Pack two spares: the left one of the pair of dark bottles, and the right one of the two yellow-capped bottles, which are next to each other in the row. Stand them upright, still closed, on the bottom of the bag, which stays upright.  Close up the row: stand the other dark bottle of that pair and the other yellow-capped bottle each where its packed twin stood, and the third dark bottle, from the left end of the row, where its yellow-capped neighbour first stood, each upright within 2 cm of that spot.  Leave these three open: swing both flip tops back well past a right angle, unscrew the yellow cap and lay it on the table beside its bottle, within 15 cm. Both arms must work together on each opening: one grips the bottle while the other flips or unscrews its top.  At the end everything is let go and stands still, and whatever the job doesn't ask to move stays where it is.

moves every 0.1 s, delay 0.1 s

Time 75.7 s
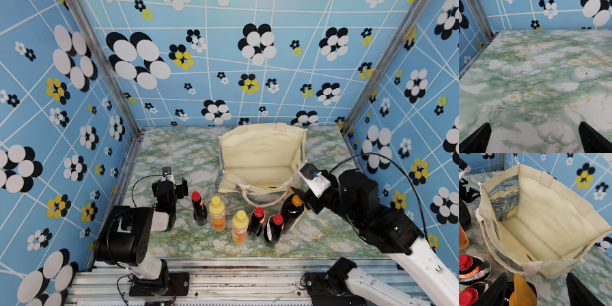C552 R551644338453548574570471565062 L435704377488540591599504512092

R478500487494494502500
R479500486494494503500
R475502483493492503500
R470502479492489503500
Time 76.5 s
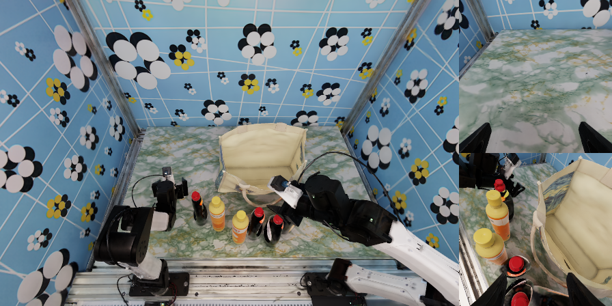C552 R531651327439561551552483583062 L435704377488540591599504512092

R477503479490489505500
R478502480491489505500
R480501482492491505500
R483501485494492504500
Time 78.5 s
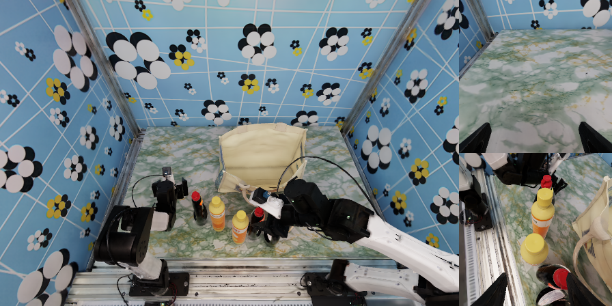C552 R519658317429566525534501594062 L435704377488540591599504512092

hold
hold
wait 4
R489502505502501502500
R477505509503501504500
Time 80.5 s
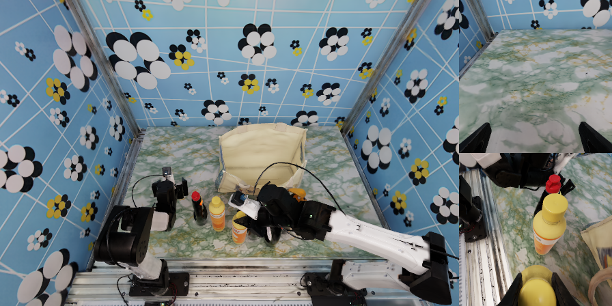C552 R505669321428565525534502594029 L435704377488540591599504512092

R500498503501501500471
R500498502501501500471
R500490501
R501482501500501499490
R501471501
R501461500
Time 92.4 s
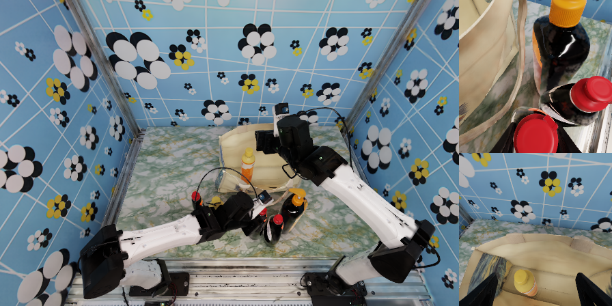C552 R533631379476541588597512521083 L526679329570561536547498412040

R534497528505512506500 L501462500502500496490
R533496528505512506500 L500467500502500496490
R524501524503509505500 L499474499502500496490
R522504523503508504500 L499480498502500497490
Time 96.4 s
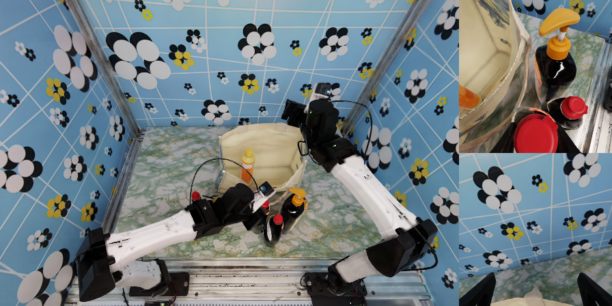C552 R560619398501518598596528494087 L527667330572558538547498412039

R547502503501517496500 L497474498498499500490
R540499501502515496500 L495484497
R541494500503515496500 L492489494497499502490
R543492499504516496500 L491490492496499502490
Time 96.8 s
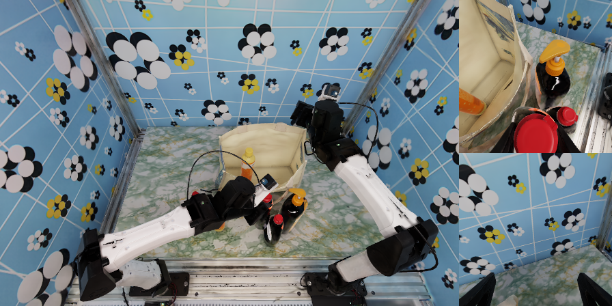C552 R571623399515520597595524481087 L528658330573556539548498412039

R539491499504514497500 L491490492496499502490
R541494500503515497500 L491482493497499501490
R542497501502514497500 L490477493497498500490
R532497500502511497500 L490470492497498500490
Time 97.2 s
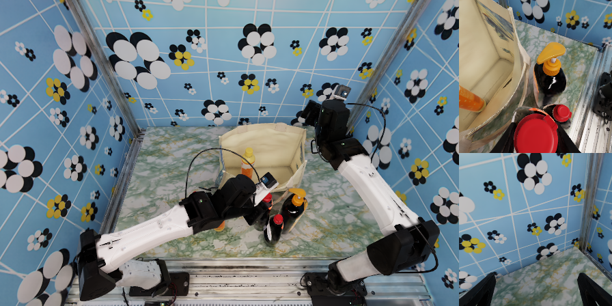C552 R582623400528518594592522468087 L527654329573557537548496412039

R520497500502507498500 L490466492497498500490
R507495499502504498500 L490462493497497500490
R503494499502502499500 L491461495497497499490
R503495499502502499500 L492477496497497501490
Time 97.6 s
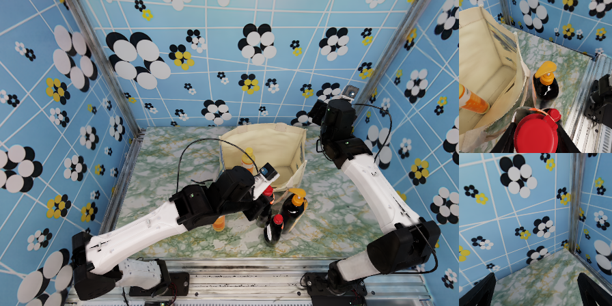C552 R589624400534518592590520462087 L526640327575554539549494413039

R503495500502502499500 L492482498496497503490
R503495500 L492482498496497504490
R502496500 L493482499496497504490
R501498500 L493474500497497501490
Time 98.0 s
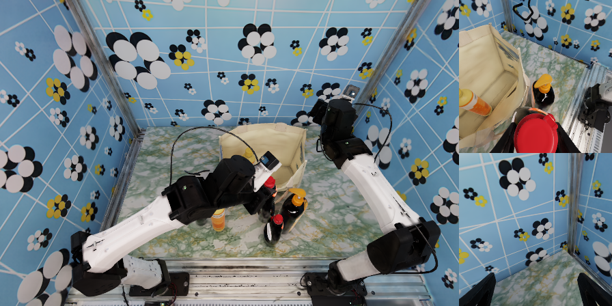C552 R589623400536517592590520461087 L526629327575553540551492414039

L492470502498497500490
L493477502498497501490
L494477508498496501490
L495477512499496501490
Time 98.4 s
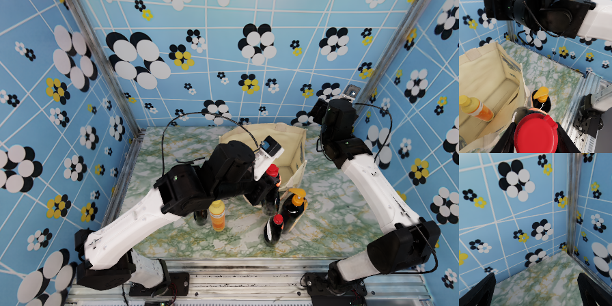C552 R590622400536516592590520461087 L526616328577549541551491415039

L496483512499496502490
L498486522500495501490
L499490529501494501490
L502490537502493500490
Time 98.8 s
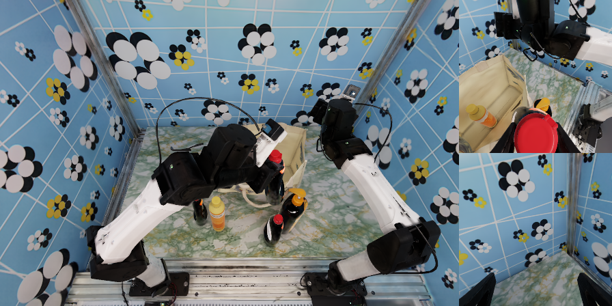C552 R590622400536516592590520461087 L527607332577545545554490417039

L506496541503493500490
L507502542503493501490
L508505544503493501490
L506503532503495500490
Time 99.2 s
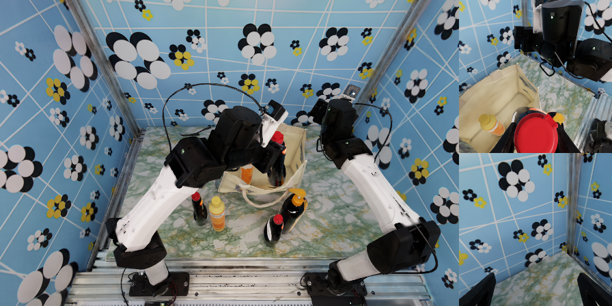C552 R590622400536516592590520461087 L529605345573543552561492421039

L506507531503496500490
L507510531503495500490
L510514537503494500490
L514526542501494502490
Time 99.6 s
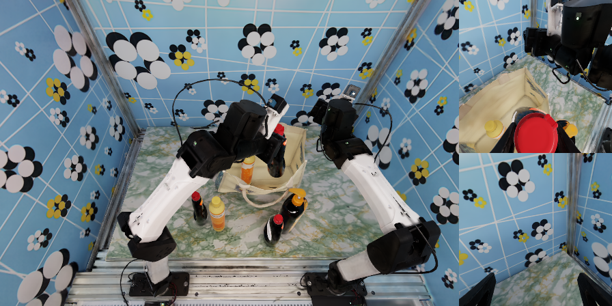C552 R590622400536516592590520461087 L531607353570543556565493424039

L516535542500494503490
L515537539499494504490
L514535536500494503490
L513532534500494502490
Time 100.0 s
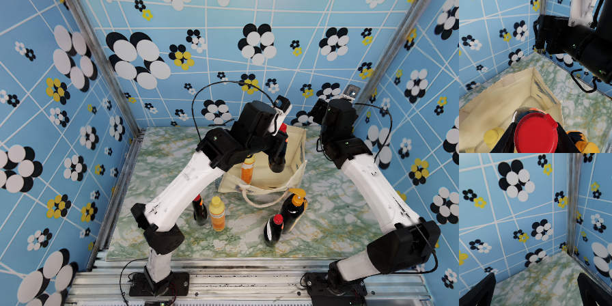C552 R590622400536516592590520461087 L537618364565547559569495428039

L511531533500494501490
L509534532500494501490
L509537532499493501490
L509539531499493502490
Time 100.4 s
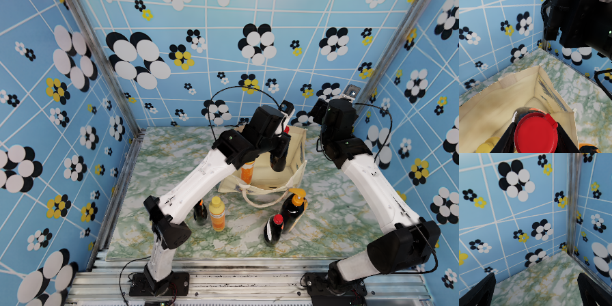C552 R590622400536516592590520461087 L541628372562550561572496430039

L509539530499494501490
L508541528499494501490
L506538526499494501490
L505538525499494502490
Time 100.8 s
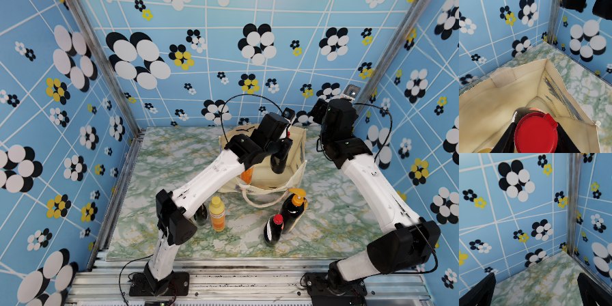C552 R590622400536516592590520461087 L546641379558553562574497433039

L504540524498494502490
L501535520498494502490
L500537520498494502490
L500536519499494502490
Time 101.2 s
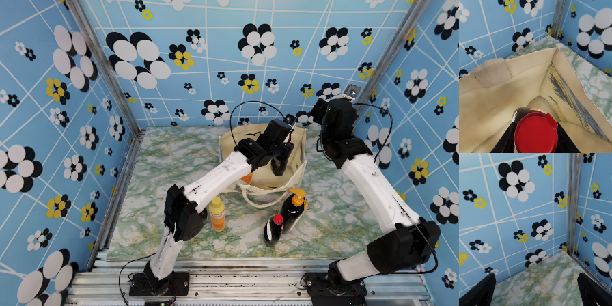C552 R590622400536516592590520461087 L549652384555555562576497435039

L498527516499495501490
L498527515500496500490
L497524514500496500490
L496520513501496499490
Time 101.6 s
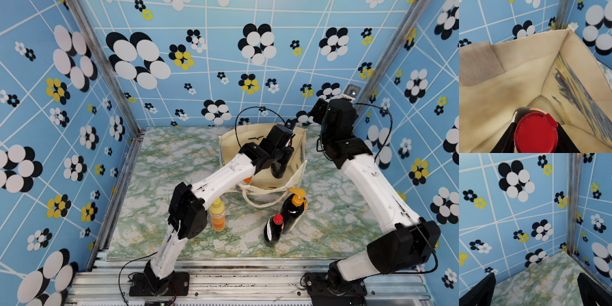C552 R590622400536516592590520461087 L552661386553557563578497437039

L494519510500496500490
L492518507499497501490
L490517506499497502490
L490516505499497502490
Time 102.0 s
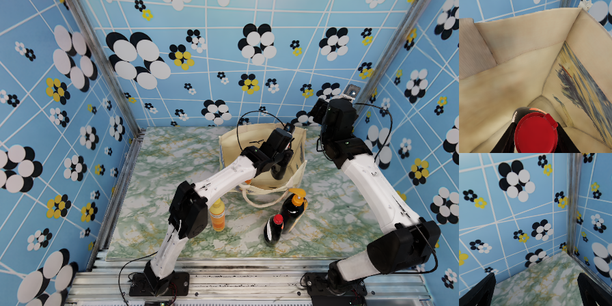C552 R590622400536516592590520461087 L552665387553557563578497437039

L490515505499497502490
L489514504499497502490
L489513504499497502490
L489511504499497502490
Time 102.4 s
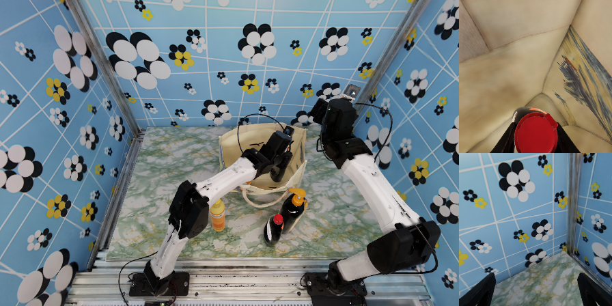C552 R590622400536516592590520461087 L552669387552558563578497437038

L489507504499497501490
L490504505500497501490
L490504505500497501490
L489504505500497501490
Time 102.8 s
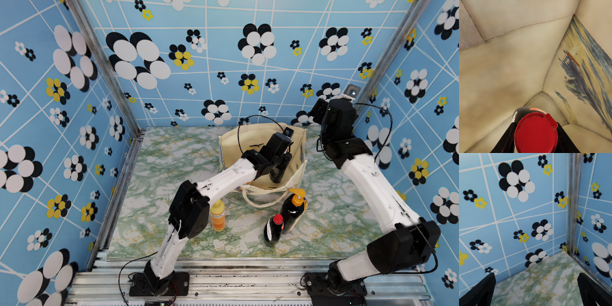C552 R590622400536516592590520461087 L552671387552558562578497437038

L489504504499497501490
L490503504499497501490
L492498502
L496495500
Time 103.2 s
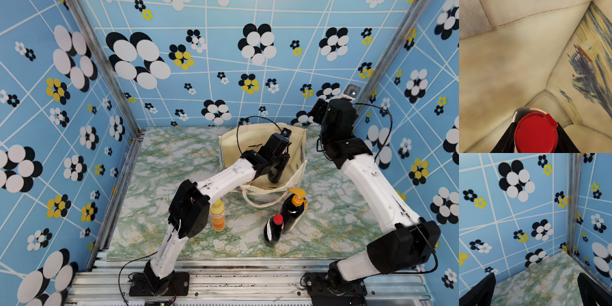C552 R590622400536516592590520461087 L550673389550559563579498439038

L498496498
L500495497
L500495497
R494501491500496497500 L499500495
R488502482500491494500 L499504494501501500490
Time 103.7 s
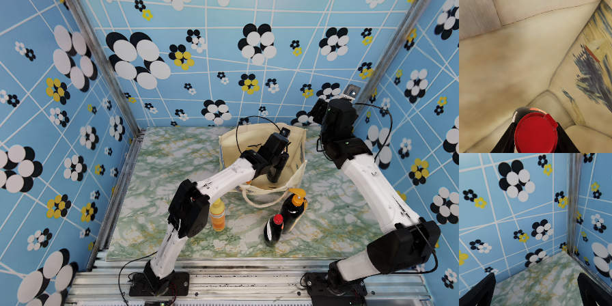C552 R590622400536516592590520461087 L549673389549559564580498440038

R482505470499486490500 L499508495
R477502462500483488500 L501507498
R479497467502484490500 L503504499
R479500467502485490500 L504503499
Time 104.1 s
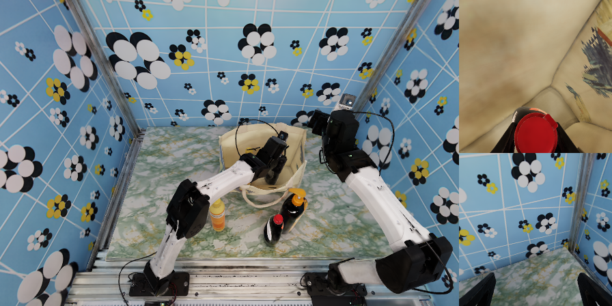C552 R585625391526517595595511472087 L548677388548560564581499441038

R479506467501485490500 L504501498
R480511468500486490500 L504500499
R481509465501487491500 L504499499501502498518
R481509464501487491500 L505496499501502498518
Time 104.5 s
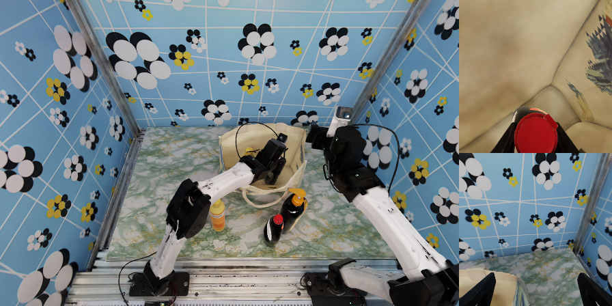C552 R580627381514516598599503485087 L548680388548560564581499441039

R481511465501488491500 L505495499501502498517
R481513464501489492500 L502508495498502502500
R480517463500489492500 L500526494494502506500
R482518467499491493500 L499537493492502509500
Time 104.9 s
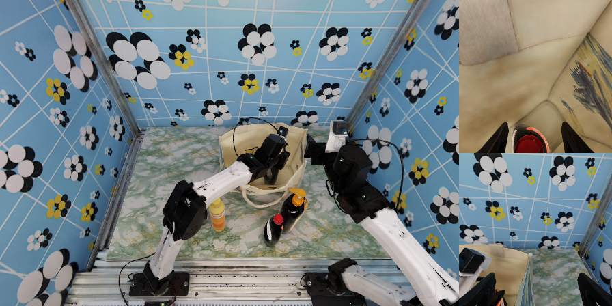C552 R573629369502513599600497499087 L549669390553550569580496441055

R482518467499492493500 L494534488492502509500
R481519467499493494500 L490528483492502509500
R484520471499495494500 L488523481492501508500
R483520472499496495500 L483512475493501507500
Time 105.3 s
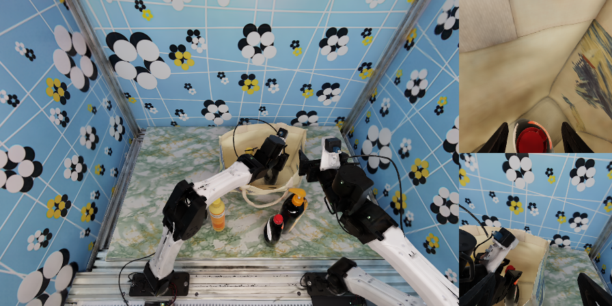C552 R565632358489513599599492512087 L548672389551553567581497441055

R481520474500496496500 L479496470495501506500
R480520475499496496500 L479489468496501505500
R480519477500497497500 L476484469498501505500
R480517478500498498500 L471486470499501507500
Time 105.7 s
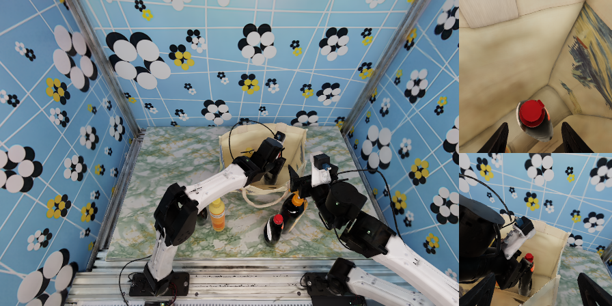C552 R555636348479513597597489523087 L543669382551556565580498440055

R479518478500499499500 L468491471499500509500
R478515480501499502500 L466487477500500510500
R477515481501500503500 L466484482502501510500
R476514483501500504500 L465485485503501511500
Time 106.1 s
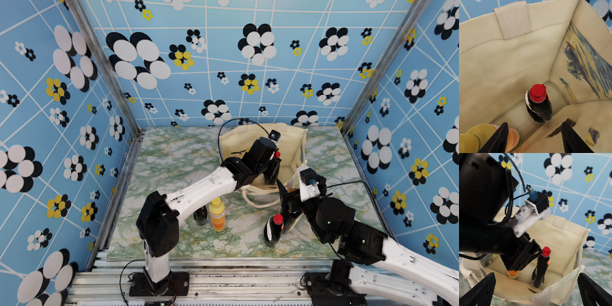C552 R545640340470514595594487531087 L536659375550554567580500440055

R474516484500500504500 L463486491504501512500
R473517485500500505500 L462486496504501513500
R473516485500499506500 L461486501504500513500
R472517486500499506500 L461485505505500513500
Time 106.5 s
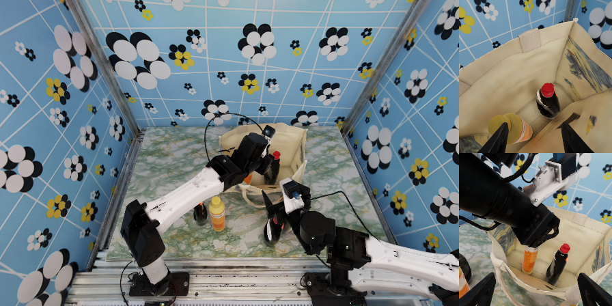C552 R534646334465515592592486537087 L527648373549551570579508439055

R471517486500499506500 L463480506506500512500
R471519487500499506500 L464476507507500511500
R472521487500499506500 L465472508508500511500
R473521488500499506500 L465471508508500511500
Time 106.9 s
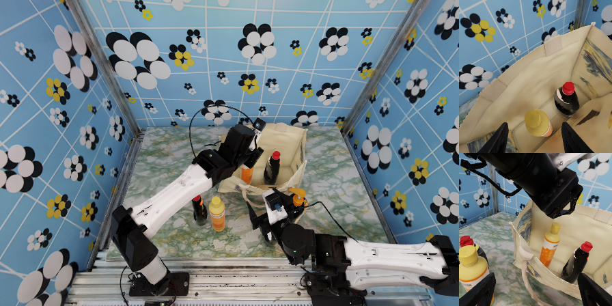C552 R522652329459515590590487542087 L517640376545549575578519441055

R474521488500499507500 L466472509508500511500
R477521490500498507500 L465474509507500511500
R480521491500498507500 L466475509507501511500
R482519492500499507500 L468475508507501510500
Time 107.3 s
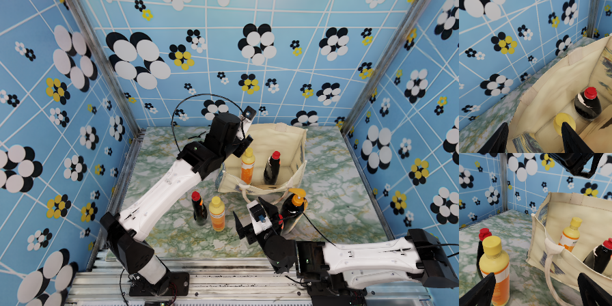C552 R512660325455515588588488546087 L507629380540543581578530445055

R483519492500498508500 L469475508507500509500
R486520493500498507500 L469475508506499507500
R488521494500498507500 L469474509506499505500
R486524494500497508500 L479485504503500504500
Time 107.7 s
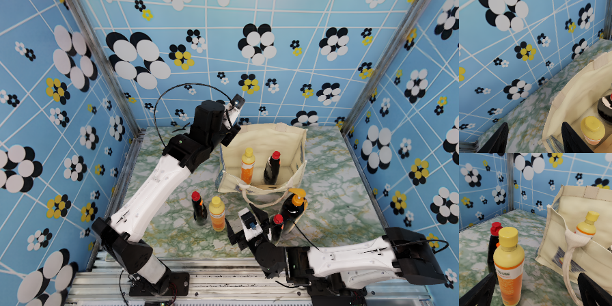C552 R506667323453513587587491549087 L497618385535536586578539452055

R485528493500496508500 L490496499500501504500
R486531493500495508500 L499504496498502504500
R486529493500494509500 L501506496497502503500
R488525493500494509500 L501507497497502503500
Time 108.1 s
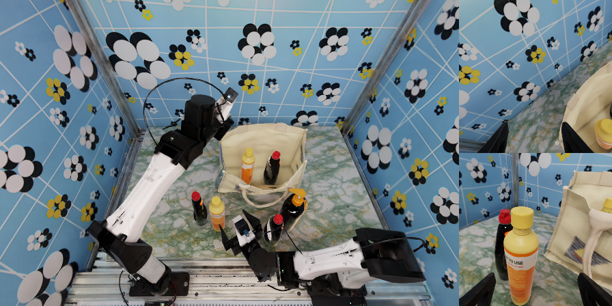C552 R500677322449512585585493552087 L493614386533533588578542455055

R490521494500494509500 L501507497497502502500
R494515495500495509500 L501506498497502502500
R497512496500496507500 L501505498
R500510497501497504500 L500503499
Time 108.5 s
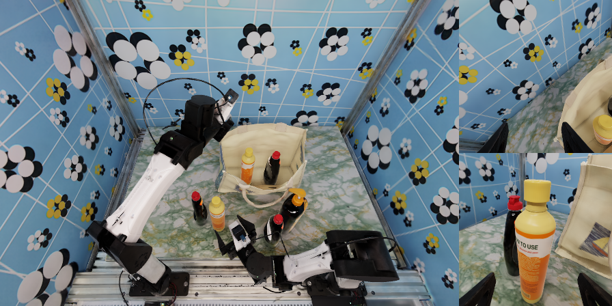C552 R497686320445510583583498556087 L493615385534536587577543453055

R501511498501498502500 L500502500
R503512498 L500502501
R503512499
R504512499
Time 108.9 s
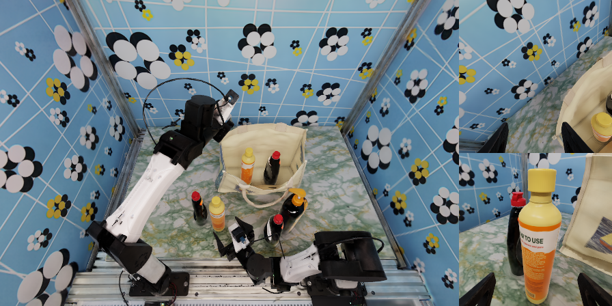C552 R495688320443508582582500557087 L493616385535537586576543451055

R504512499
R504512499500499498500
R505510499
R505507499
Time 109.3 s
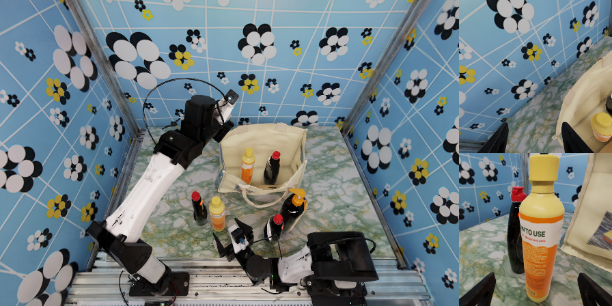C552 R495691320443508582582501557087 L493616385535537586576543451055

R506507500
R506507500
R506507500
R506507500
R505505500
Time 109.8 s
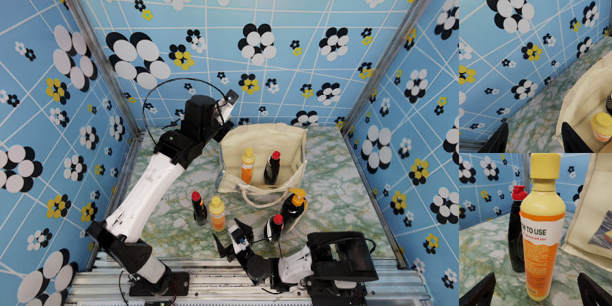C552 R495691320442508581581500558087 L493616385534537586576543451056

R503503500
hold
hold
hold
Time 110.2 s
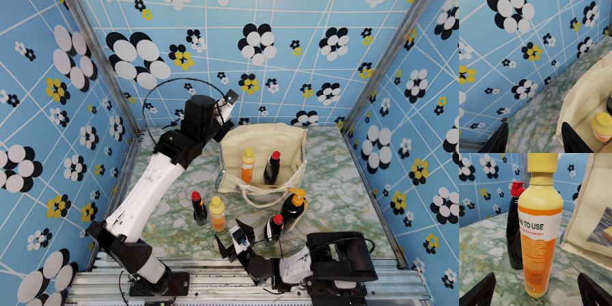C552 R496692320442509581581500558087 L493616385534537586576543452056

hold
R493502510
R486504519501498499500
R480505527 L502504495500503504500
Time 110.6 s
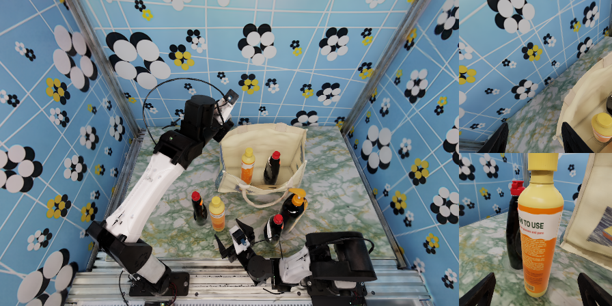C552 R496693321442509581581499558087 L493615385534536587576543452056

R476502530500498500500 L503507489500507508500
R476497525 L505512480500512513500
R478495521500498502500 L506512471500517517500
R482497517 L505509464501519518500
